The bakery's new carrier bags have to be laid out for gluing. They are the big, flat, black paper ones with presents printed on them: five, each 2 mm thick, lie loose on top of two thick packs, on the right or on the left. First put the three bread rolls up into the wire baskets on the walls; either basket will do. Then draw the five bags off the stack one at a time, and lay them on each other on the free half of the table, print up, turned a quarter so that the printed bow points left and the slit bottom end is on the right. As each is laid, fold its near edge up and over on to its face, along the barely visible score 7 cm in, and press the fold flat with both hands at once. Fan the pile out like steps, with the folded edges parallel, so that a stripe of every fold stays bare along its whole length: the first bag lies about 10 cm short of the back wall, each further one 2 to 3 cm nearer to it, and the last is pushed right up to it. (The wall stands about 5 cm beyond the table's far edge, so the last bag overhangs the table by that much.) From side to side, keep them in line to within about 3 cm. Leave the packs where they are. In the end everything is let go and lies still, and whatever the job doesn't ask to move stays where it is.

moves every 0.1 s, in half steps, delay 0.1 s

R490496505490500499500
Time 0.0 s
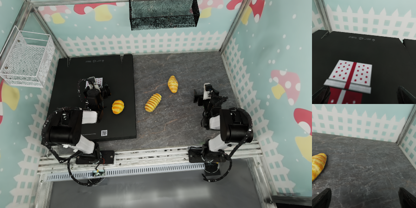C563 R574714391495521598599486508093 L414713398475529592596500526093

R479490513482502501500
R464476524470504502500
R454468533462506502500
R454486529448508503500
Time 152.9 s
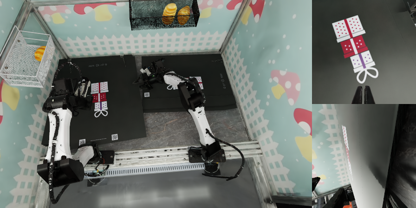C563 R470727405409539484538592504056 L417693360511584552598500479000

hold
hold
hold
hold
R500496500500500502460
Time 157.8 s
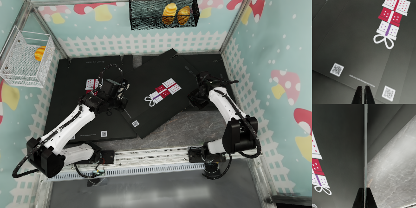C563 R554714366482597516558524422002 L463699362530582549586499450000

R543504487483528485499 L562476528513502491500
R543506489481530485499 L572470531515504491500
R547506493477534485499 L592470530517510491500
R541504493483528485499 L568472526515506491500
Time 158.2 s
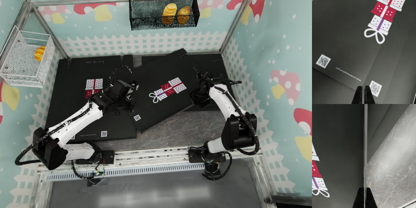C563 R557714366487598512549516414002 L474701363533581548583499444000

R540506497481528485499 L568470528515504489500
R540508499479530485499 L574468529515506489500
R544510509475534484499 L596470528515510489500
R538508500479528487499 L573470525513506489500
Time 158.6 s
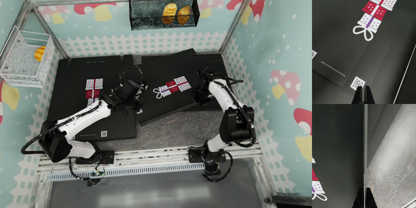C563 R560715369492599506539509408002 L484702364537580547579499439000

R536510498479528487499 L570472527513506489500
R536508500477530485499 L576472529515506489500
R539512511473532484499 L596474528515510487500
R536512500477526485499 L575476525513508489500
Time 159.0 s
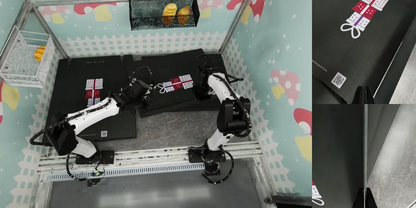C563 R562717374494600499529501404002 L495702365541578547575499434000

R534514496477526485499 L562484528515506487500
R531510488477524487499 L556488530515504487500
R530512494477524487499 L560494530515506485500
R529512488479520487499 L551492525513506489500
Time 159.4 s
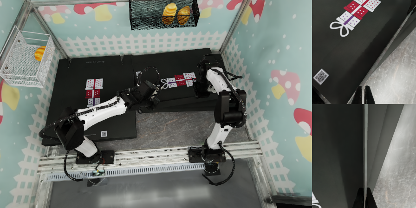C563 R564719379496600494519494402002 L504705367545576547573499431000

R521510479479516491499 L534492526513504487500
R514508475478512495499 L525492524513502489500
R510508475480512495499 L519500521513502489500
R510508473480510497499 L511512517510502493500
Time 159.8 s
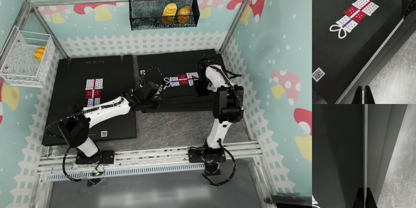C563 R566722382500600491514491401002 L508706370548572549572499431000

R508508472480510497499 L507516514508502495500
R508506472482510497499 L507512516508502495500
R508506472482510497499 L509508517508502493500
R506508472482510499499 L507508516508502495500
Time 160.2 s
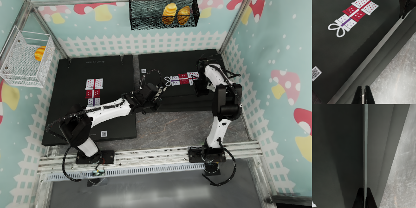C563 R566723384500599489511489401002 L508709370550571550572499430000

R506506470482508499499 L505504516506500494500
R508506470482508499499 L505500514506500496500
R508506468484508497499 L503496514504500496500
R508506468484508497499 L503496512
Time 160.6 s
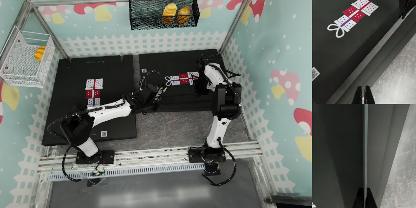C563 R566723384500599488511488401002 L509710371551570551571500430000

R508506468484506497499 L501498512
R508506468484506499499 L501498512
R506506468484506499499 L501496510
R506506470486504499499 L502496504
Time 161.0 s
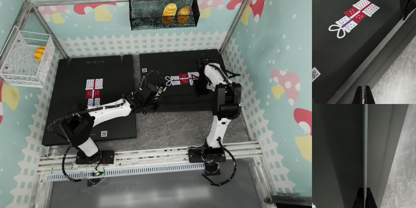C563 R566723384500599487509487401002 L509710372551569552572500430000

R506506474488504499499 L502498500
R505506478490502499499 L502500500
R503504484492500499499
R501504492
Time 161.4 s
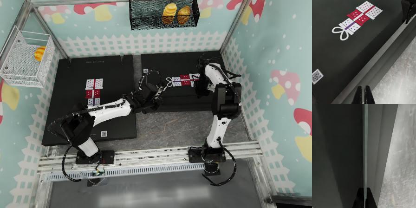C563 R567723381500598482507482402002 L509710372552568552571500430000

R498504496
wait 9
R498504502
R496504506
R496502508
R493502512
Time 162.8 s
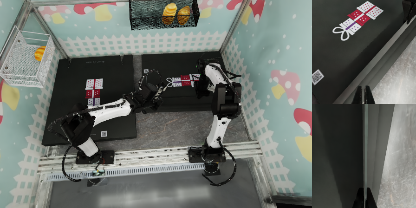C563 R567723380500598481507481402002 L509710372552568552571500430000

R493502510
R493502510
R493502510
R495502510
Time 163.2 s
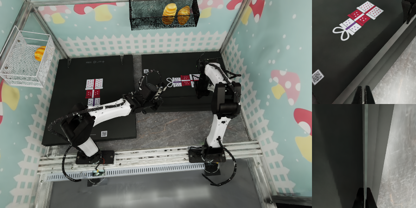C563 R567723380500598480507480402002 L509710372552568552571500430000

R495502510
R495502510
R497502510
R497502510
R497502508
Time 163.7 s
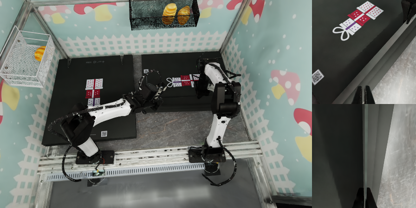C563 R567723381500598479507479402002 L509710372552568552571500430000

R497502508
R497502508
R497502508
R497502508
R497502508
R497502508
R497502508
R498502506
R498502506
R498502506
R498502504
R498502504
R500502504
R498502504
R498502504
R500502504
R500502504
R497500508
R497498510
R497496512
R499496516
R499496514
R499496512
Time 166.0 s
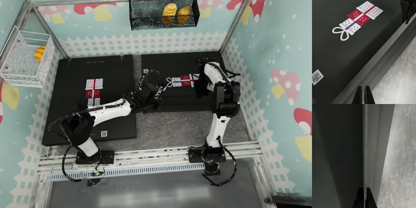C563 R567723381501598478507478403002 L509710372552568552571500430000

R499496512
R499496512
R499496512
R501496512
R501496510
R501496510
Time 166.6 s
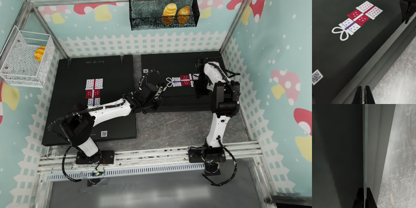C563 R567723381501598478507478403002 L509710372552568552571500430000

R501496508
R501496508
R502496504
R502496502
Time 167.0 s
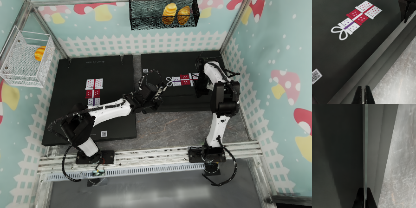C563 R566723383501598480507480402002 L509710372552568552571500430000

R502496498
R502496498
R502496496
R502496496
R502498496
R502498496
R500498496
R500498496
R500498494
R503498490
R503498488
R501498484
R501498484
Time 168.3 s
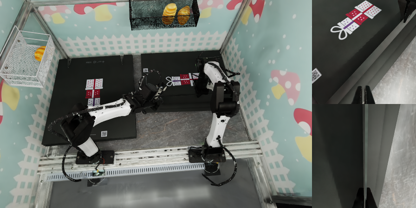C563 R566723383500598481507481402002 L509710372552568552571500430000

R501498486
R501498486
R501498486
R501498486
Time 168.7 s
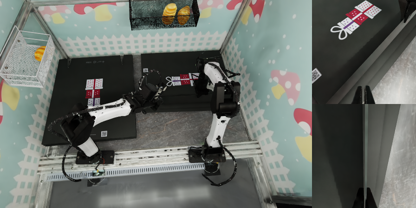C563 R566723383500598482507482402002 L509710372551568552571500430000

R501498490
R501498490
R501498490
R501498490
R501498490
R501498490
R501498490
R501498492
R501498492
R501498492
R501498492
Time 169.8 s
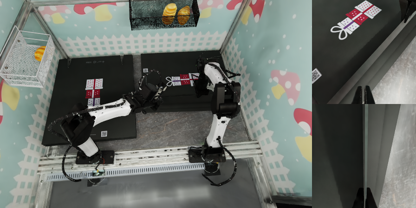C563 R566723382500598482507482402002 L509710372551568552571500430000

R500500494
hold
hold
hold
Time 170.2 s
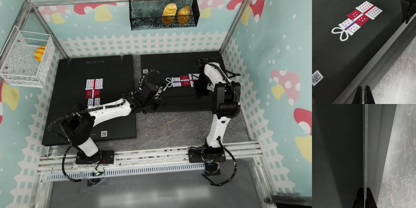C563 R567723381501598480508480402002 L509710372551568552571500430000

R500498504
R500498504
R500500504
R500500504
R500500504
R500498504
R500498504
R499500508
R499500512
R499500512
R499500512
R499500510
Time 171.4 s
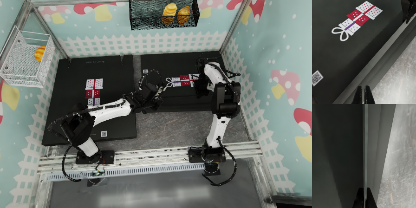C563 R567723381501598480508480402002 L509710372551568552571500430000

R499502508
R499504508
R500504504
R500504504
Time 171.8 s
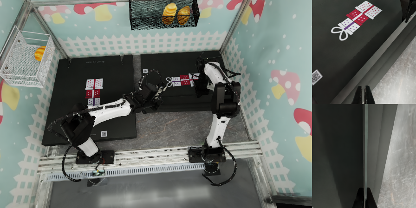C563 R566723382501598481508481402002 L509710372551568552571500430000

hold
hold
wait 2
R498506526512498501540 L500508502496500504500
R497510550524498502540 L500518504492500507500
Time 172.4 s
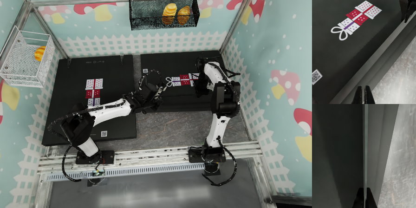C563 R566723382500598481508481402008 L509710372551568552571500430000

R498510560526498502540 L499526512489500511500
R498508558524498502516 L503524520487500511500
R497512554520498501508 L506514530487500511500
R497516554522498501500 L508510533487502511500
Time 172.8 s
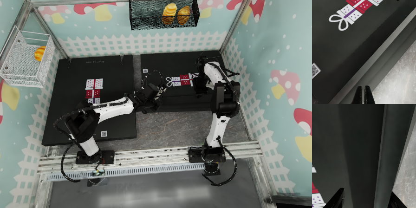C563 R566724390499600491508491401055 L507718374544576547572500431000

R497524552522498501500 L506518532485504515500
R499528550520498499500 L502530530483504517500
R500540538516498499500 L500544528483506517500
R500550526512498499500 L498552524483506515500
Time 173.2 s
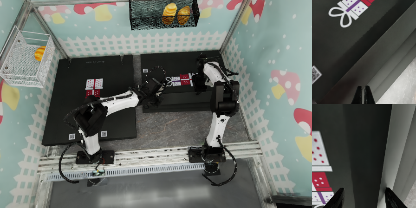C563 R565726396498600500508500400055 L508722380539582542573500432000

R501540514508498499500 L501534514489506509500
R501534510506498498500 L505528508494506506500
R501530510506498498500 L510520507
R504532504 L511520511498504500500
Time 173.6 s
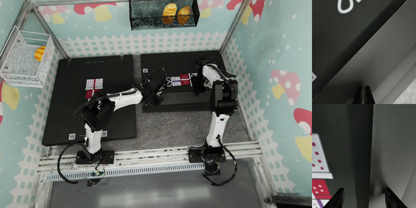C563 R565731398498600502508502400055 L506731381533588536572501431000

R504530502 L513518513
R504526500 L513514513
R502522500 L517506513504504494500
R502520498 L515504513504504494500
